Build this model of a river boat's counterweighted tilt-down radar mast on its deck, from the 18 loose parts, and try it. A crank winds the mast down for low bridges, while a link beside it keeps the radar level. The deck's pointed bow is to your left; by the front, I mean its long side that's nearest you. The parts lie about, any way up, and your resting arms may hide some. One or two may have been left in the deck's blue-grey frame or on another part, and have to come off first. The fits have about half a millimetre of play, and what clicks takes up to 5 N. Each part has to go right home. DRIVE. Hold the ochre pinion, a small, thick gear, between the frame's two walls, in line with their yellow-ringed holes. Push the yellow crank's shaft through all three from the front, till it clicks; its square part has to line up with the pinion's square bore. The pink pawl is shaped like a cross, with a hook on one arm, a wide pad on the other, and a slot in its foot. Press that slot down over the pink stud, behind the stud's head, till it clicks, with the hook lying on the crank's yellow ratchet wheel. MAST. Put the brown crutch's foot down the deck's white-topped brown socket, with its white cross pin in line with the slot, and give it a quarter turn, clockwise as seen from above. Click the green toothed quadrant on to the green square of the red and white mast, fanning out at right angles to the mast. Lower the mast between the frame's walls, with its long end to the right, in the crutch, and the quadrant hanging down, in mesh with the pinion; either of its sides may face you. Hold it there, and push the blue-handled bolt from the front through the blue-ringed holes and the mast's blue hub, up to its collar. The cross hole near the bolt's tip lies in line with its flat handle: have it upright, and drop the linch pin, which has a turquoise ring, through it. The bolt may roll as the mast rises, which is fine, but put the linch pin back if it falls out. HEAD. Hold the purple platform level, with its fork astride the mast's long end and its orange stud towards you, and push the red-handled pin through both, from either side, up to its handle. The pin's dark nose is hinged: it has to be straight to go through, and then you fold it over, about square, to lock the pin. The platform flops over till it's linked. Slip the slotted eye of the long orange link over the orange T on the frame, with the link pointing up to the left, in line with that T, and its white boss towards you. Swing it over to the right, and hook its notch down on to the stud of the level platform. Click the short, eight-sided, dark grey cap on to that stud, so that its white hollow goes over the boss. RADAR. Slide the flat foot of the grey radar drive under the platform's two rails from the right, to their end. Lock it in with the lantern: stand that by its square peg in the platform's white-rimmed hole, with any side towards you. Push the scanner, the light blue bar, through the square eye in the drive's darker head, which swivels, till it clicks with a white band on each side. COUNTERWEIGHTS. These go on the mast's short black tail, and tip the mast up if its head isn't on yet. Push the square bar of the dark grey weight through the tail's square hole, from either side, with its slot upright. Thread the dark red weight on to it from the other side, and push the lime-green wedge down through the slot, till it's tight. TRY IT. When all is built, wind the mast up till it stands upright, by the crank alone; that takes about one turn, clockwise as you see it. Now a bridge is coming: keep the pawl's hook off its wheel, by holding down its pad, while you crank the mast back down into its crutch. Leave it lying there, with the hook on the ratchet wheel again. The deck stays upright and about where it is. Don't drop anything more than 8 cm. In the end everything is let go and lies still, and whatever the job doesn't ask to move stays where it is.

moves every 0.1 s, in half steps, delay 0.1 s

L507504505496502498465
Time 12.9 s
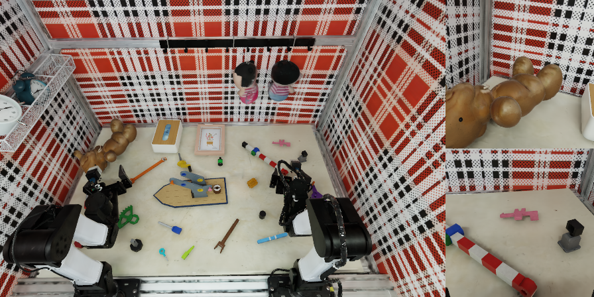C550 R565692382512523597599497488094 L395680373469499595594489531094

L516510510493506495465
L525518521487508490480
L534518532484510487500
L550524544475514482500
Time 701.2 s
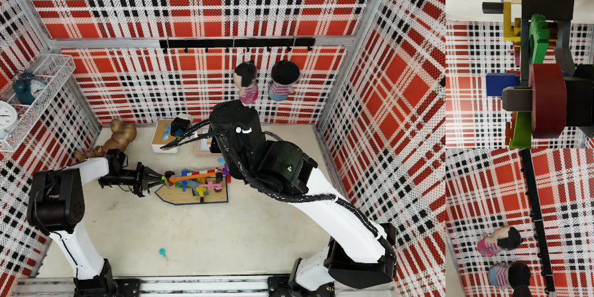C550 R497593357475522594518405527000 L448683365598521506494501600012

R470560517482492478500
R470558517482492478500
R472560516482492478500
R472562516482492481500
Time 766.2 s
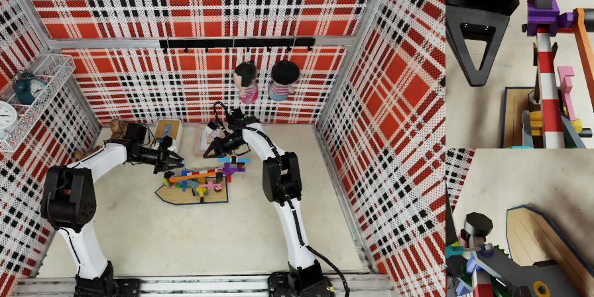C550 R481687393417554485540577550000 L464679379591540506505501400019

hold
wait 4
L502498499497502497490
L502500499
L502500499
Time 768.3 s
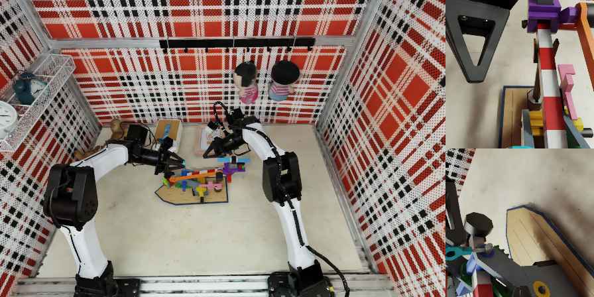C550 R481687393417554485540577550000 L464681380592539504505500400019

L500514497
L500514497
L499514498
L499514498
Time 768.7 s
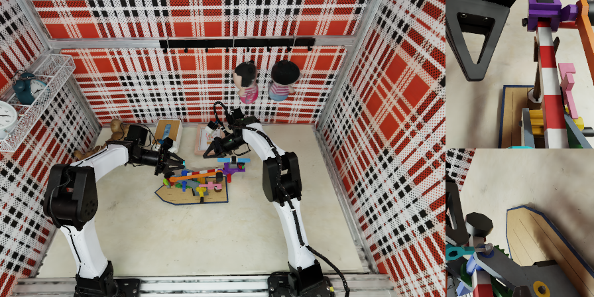C550 R481687393417554485540577550000 L464682380592539504505499400019

L500514497
L500512497
L500510497
L500508497
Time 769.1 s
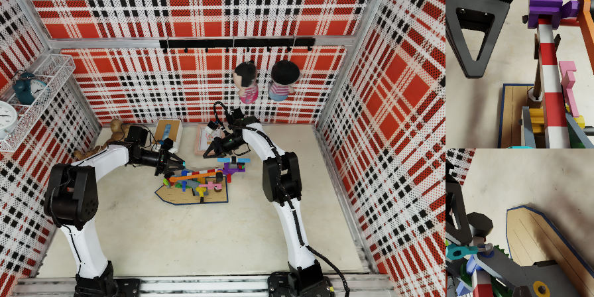C550 R481687393417554485540577550000 L464683380592539504505499400019

L500508497
L500508497
L499506498
L500504497
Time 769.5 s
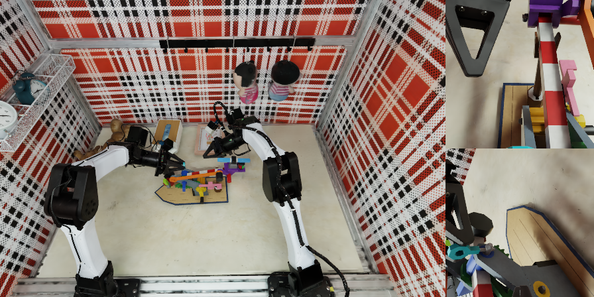C550 R481687393417554485540577550000 L464684380592539504505499400019

hold
hold
hold
hold
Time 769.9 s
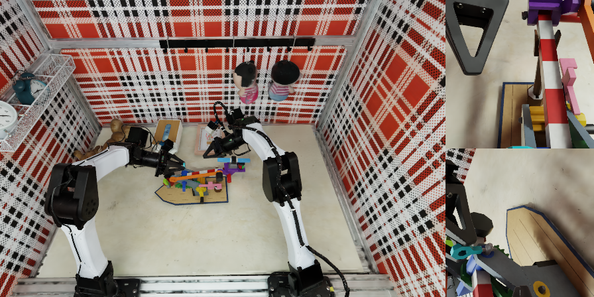C550 R481687393417554485540577550000 L464684380592539504505500400019

L500498500500500500514
L500500500500500500514
L500500500500500500512
hold
hold
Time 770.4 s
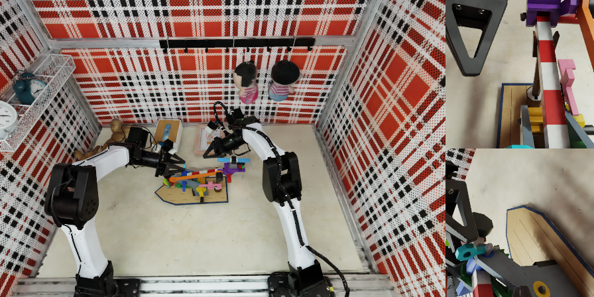C550 R481687393417554485540577550000 L464684379592539504504499400031

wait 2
L494498502
L491496502
L486494502
L483490504
L480488507
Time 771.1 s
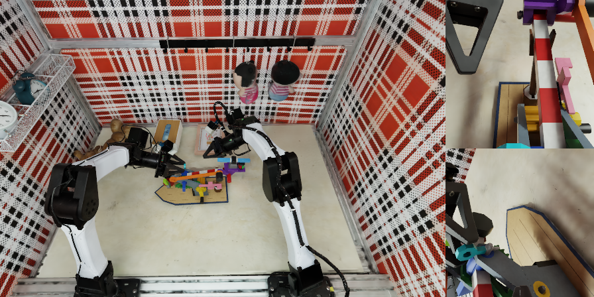C550 R481687393417554485540577550000 L464684378592539503504499400031

L481484508
L485484510
L489484509
L492486509
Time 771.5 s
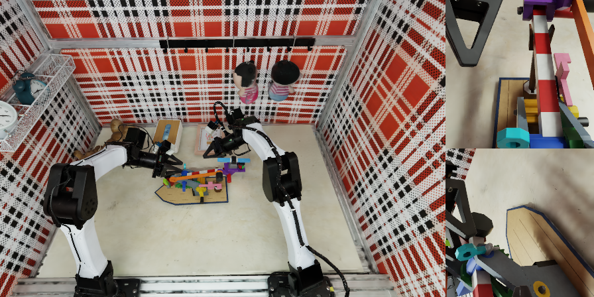C550 R481687393417554485540577550000 L462684378592540503504498400031

L495486509
L496486511
L495486512
L495488509
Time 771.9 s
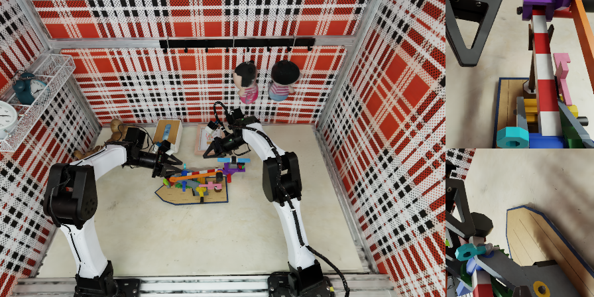C550 R481687393417554485540577550000 L462684379592540503504499400031

L495492507
hold
hold
hold
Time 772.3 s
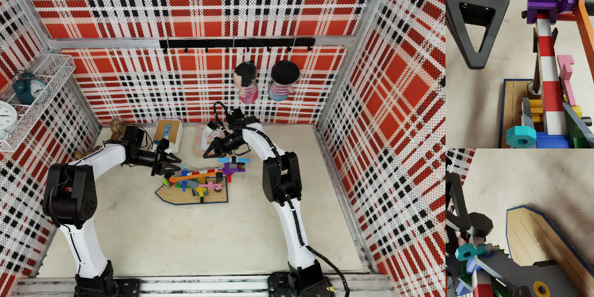C550 R481687393417554485540577550000 L461683379592539504505500400031

R505494503 L494496499
R509490505500502503500 L486492499
R513480503 L477490498
R514474504502502506500 L473488499
R514466501501502507500 L473490496
